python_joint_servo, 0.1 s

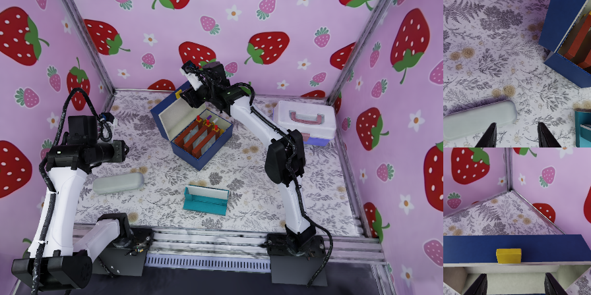R joints 37 123 119 -23 -16 -9, 472 105 283, 53 72 -44, 81 -59 2, 52. L joints 7 50 60 -62 9 3, 231 303 240, 61 -9 -79, -2 -100 9, 37. Camera -194 -42 911, 56 1 -83, 4 -100 1
right.servo_j([0.654, 2.155, 2.079, -0.405, -0.271, -0.158])
right.gripper.move(0.052)
left.servo_j([0.116, 0.881, 1.045, -1.078, 0.153, 0.044])
left.gripper.move(0.037)

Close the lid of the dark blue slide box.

right.servo_j([0.660, 2.196, 2.125, -0.436, -0.275, -0.143])
left.servo_j([0.143, 0.882, 1.026, -1.085, 0.181, 0.044])
left.gripper.move(0.038)
